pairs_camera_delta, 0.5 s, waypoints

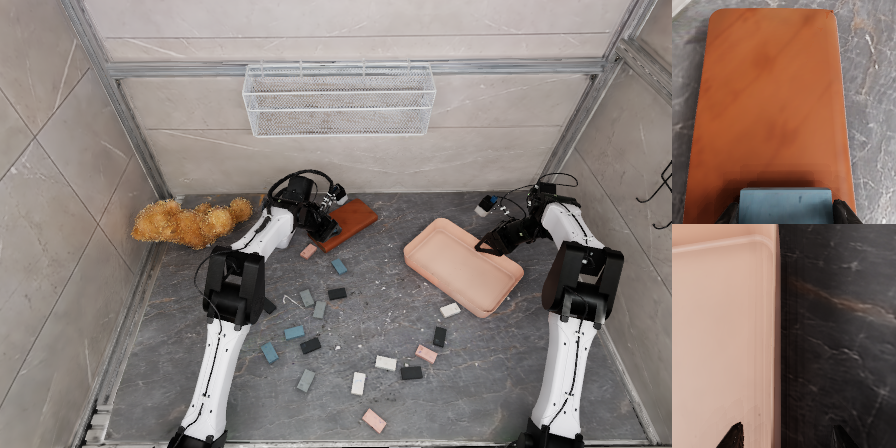R 403 54 1069, -51 31 80, 70 -39 60, 44. L -13 6 1098, 53 17 83, 61 59 -52, 43. Camera 885, -1 -65 -76

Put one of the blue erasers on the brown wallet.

R: position x=-4 y=+3 z=+2 rotation rx=-0.2 ry=+0.0 rz=-0.2 grip=-1 | L: grip=-13
